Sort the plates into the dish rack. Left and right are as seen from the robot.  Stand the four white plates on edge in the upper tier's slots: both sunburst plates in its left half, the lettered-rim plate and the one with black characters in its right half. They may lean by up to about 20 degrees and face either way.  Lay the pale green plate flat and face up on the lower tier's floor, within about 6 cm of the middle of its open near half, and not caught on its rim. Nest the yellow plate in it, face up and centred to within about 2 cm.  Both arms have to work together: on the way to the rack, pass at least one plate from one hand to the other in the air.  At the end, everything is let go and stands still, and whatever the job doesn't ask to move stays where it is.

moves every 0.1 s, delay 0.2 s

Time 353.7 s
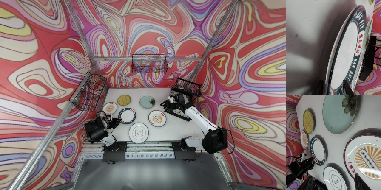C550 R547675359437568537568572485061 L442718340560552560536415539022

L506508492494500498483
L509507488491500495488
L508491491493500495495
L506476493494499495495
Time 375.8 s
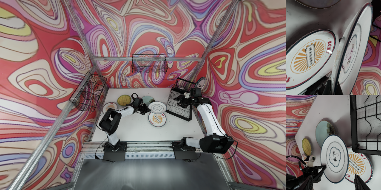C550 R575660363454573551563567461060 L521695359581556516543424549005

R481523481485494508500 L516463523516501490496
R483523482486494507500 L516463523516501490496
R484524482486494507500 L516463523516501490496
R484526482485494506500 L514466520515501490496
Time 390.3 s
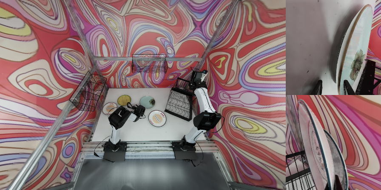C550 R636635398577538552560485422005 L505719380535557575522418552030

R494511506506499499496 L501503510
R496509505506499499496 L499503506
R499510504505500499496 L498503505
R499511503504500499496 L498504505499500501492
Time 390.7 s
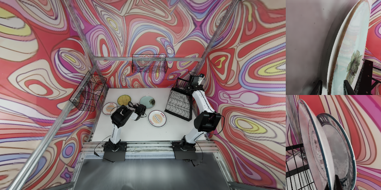C550 R635642398576537553561486422005 L506719382536555576522416550030

R499512503 L498504505499500501492
R499511502501500499496 L498502505499499501485
R500510502 L498501504500499501489
R501507502 L498505500498500503483
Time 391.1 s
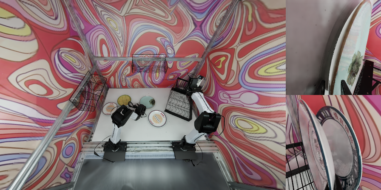C550 R634646398575536555562488423005 L506720383536555575522417551017

R501505501 L496509497496500504489
R501505500499502498520 L497500494495501504494
R501504500499502498520 L497494488493503505495
R501507497497502499515 L501480487494506503495
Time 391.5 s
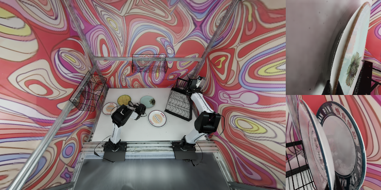C550 R634647398575535555562489422009 L507719384536555576522416550006

R499517496492502500500 L505468487496508501495
R498525495489502500500 L511457489499510498495
R497528496488501501500 L513459494501509496495
R484528491486499502500 L518455493503513492495
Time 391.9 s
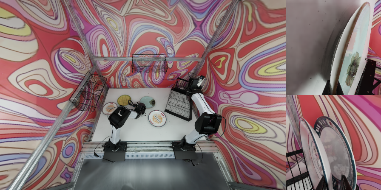C550 R635641397578530555559494420024 L506715381536562570527421556006

R472528485485497504500 L523450492504518489495
R460529480484493508536 L527445489505521487495
R457532477484490512536 L531440488506523485495
R469536482483492511519 L529442494508519485495
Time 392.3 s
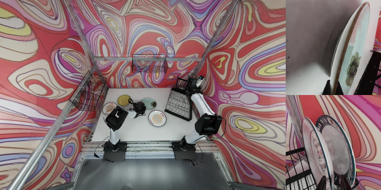C550 R628640395575532558562497421041 L508713376546566559533426558006

R471544483482489514500 L530438495509519484495
R468550483480487518500 L531433496511520482495
R462551480480484522500 L532427495511522481495
R469547483481487517500 L529431499513518482495
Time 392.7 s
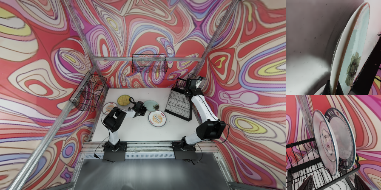C550 R620640389566541563567504426060 L512711369558568545538428558006

R468547482481486518500 L529429498513519482495
R465550481480485520500 L528430497513518482495
R459553478479483523500 L528429496512519481495
R457552475479482524500 L527429497513518481495
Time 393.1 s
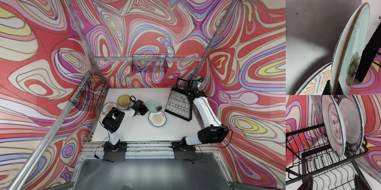C550 R612642384550553569574515434060 L516706366569564534541427554006

R456551474478482525500 L526430498514517481495
R455551473478482526500 L523434500514514483495
R456551472478482526500 L521437500514512484495
R456550471478483526500 L518440502513510485495
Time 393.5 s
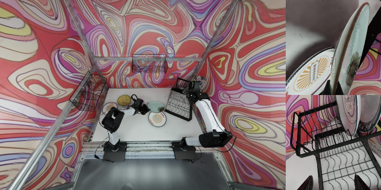C550 R602646379526565572578529445060 L520701364577559525542425551006

R458548470478483526500 L517442503513509486495
R459546470478483526500 L516443504514508486495
R458545469478483526500 L515444505514507486495
R457543469478483527500 L514446505514506487495
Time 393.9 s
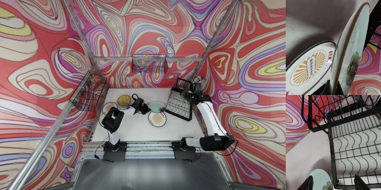C550 R591650373500572569577544454060 L522699363579557521542424549006

R457541468478483527500 L513446506514506487495
R459539468479484527500 L513447506514506487495
R460537468479484526500 L513446506514506487495
R462535470480485525500 L512450506513505488495
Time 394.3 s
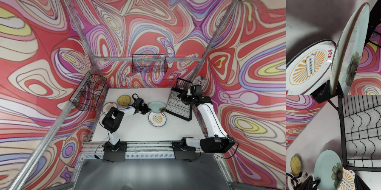C550 R582655367475575561572557460060 L522698363580557520542423549006

R466533472481486523500 L510459506512504490495
R474529477483489517500 L507475505509502493495
R478527480484491514500 L504492504504500496495
R481526483485492512500 L501502502
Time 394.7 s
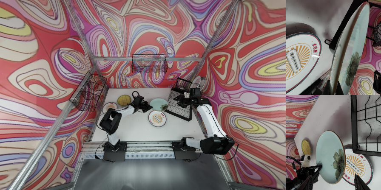C550 R573660362454572551563567462060 L525685364586545522535414537006

R483528484485493511500 L500505501
R484528485486494509500 L499507500
R485527486486495508500 L499508500
R487526487487495507500 L498508499
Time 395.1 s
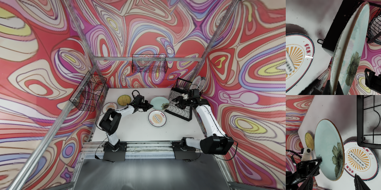C550 R571662361448571548560570462060 L526684365587543523534413535006

R488524488487495506500 L498508499
R487524488488495505500 L498508499
R487524488488495504500 L499506500
R488525487487495504500 L499505501
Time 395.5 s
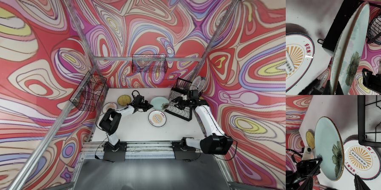C550 R570663361446570547559571461060 L526684364587544523534413537006

R490523487487495504500 L500504501
R491522487487495504500 L500504501
R491522487487495504500 L500503501
R491522487487495503500 L500503500
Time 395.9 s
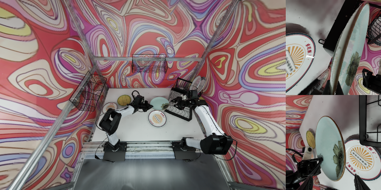C550 R569664361445570546558572462060 L525685364587544523534414537006

R491523487487495503500 L500503500
R493522487488496503500 L500503500
R495517488490497502500
R497509491494498501500
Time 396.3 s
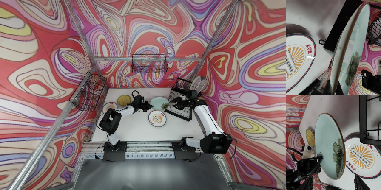C550 R567668359442571540558570458060 L525685365586545523534414538006

R498502495
R499501498
hold
hold
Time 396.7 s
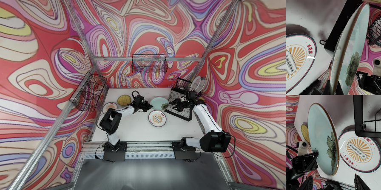C550 R567669357441572536558569456060 L525686365586545523534414538006

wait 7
R501502505501501501500
R502505509502502502500
R498512511502503502500
R494517512502504503500
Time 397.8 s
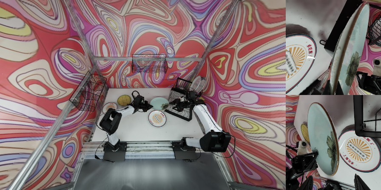C550 R567670358441572537558569457060 L525686365586545523534414538006

R488520512500502502500
R483521512
R485517511500501501500
R489515509
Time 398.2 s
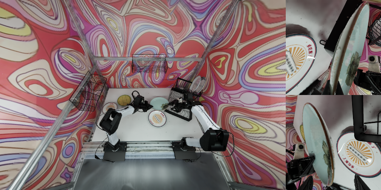C550 R562678359439571535557570456060 L525686365586545523534414538006

R495509509501503500500
R497507508
R499504506500502499494
R500503505500502499494
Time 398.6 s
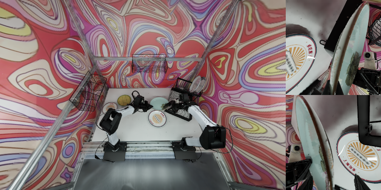C550 R559681361439571535556570456059 L525686365586545523534414538006

R501502503500502499486
R502501503500502499489
R502501503500502499483
R502501503500502499488
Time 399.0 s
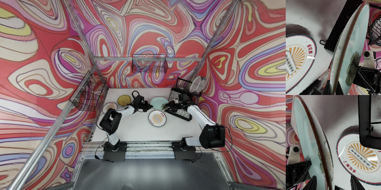C550 R559682361439571534556570455044 L525686365586545523534414538006

R501500503500502500483
R501500502500501500488
R500500501500501500483
R500500501500500500488
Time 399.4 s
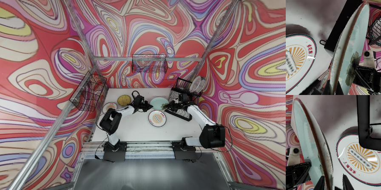C550 R559682362440572535556569455022 L525686365586545523534414538006

R500500501500500500484
R500501500500500500490
R501502499500500499494
R501502499499501499494
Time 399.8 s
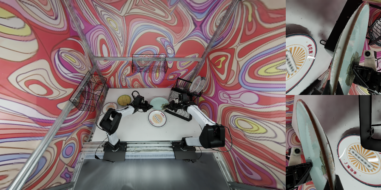C550 R559682362439571536556570456007 L525686364586545523534414538006

R501502499499501499494 L500499499501501501519
R500502499 L500499499501501501519
R500502499 L498501496500502501514
L496503493497502502500
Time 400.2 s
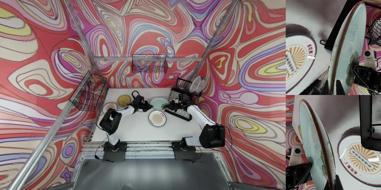C550 R559683362440572535555569453006 L525686364587544523535413536024

L485496491499502501500
R499498500502498500495 L475488490500502501500
R508496499503501501495 L467488487503501501506
R516494496504503501495 L464491486506501502506
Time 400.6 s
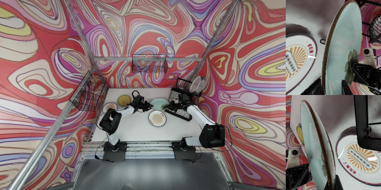C550 R559683361441573535556568453006 L522683363587543522535412533025

R527490493506506502495 L472513480506503505500
R535478495510509504495 L480539474502504509500
R537469498515511505495 L486556471499505511500
R537469498515511505495 L488558471499505511500
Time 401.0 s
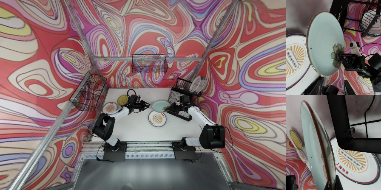C550 R568687358446576536554564446006 L515679360589539525535408521029

R534475496513510505495 L490553473501506511500
R533478495511510505495 L491552473502506511500
R532479494511510506495 L492552473500505511500
R532478494511510507495 L491555473498504511500
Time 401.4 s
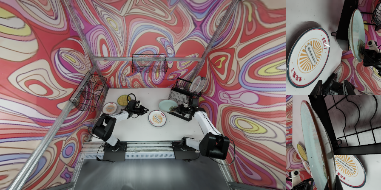C550 R583685355456574550545567441006 L513691353587544521542410513029

R533478498511511507495 L491553477496503511500
R533479502511512506495 L491549480495501511500
R520480505511507506495 L492539485494500509500
R521483509509508506495 L492535487493499509500
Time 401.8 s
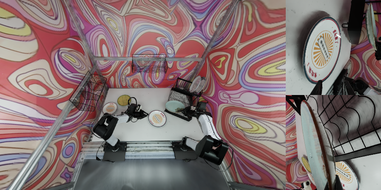C550 R598685352466574558533567434006 L512701347587547518546412506029

R524484513509510506495 L491534489492498508500
R523484515509510506495 L491534488491498509500
R522487523507510505495 L490535487490498509500
R517488528507508504495 L490534488490498509500
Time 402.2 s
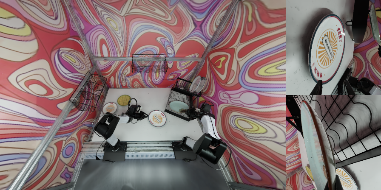C550 R606687352472574560522566429006 L512704346586547518547412504029

R514487529507507504495 L490533488490498508500
R511485529508505502495 L490532488490497508500
R508482529509503501495 L490530488490497508500
R505481529510502501495 L491529489490497508500
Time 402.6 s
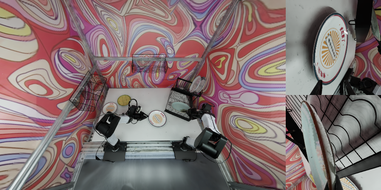C550 R610692354474577558513563423006 L512705345586548517548412504029

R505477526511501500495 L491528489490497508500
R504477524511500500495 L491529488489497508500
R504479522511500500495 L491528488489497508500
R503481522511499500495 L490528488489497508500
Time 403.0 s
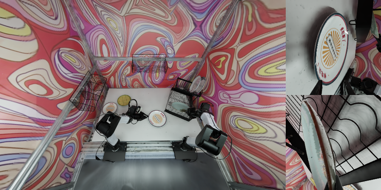C550 R610695357475578557511561421006 L512706345586548518548412503029

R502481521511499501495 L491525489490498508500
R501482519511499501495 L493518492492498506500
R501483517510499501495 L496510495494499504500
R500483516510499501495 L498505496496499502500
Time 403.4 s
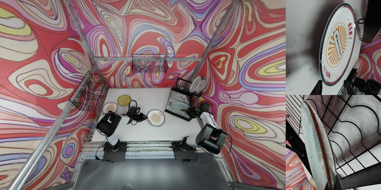C550 R610696358475578557511561422006 L510711343583553516553415509029

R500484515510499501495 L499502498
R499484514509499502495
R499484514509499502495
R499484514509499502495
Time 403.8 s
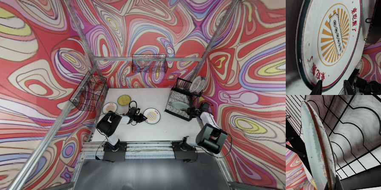C550 R611695358475578558511562422006 L509713342582556515554417513029

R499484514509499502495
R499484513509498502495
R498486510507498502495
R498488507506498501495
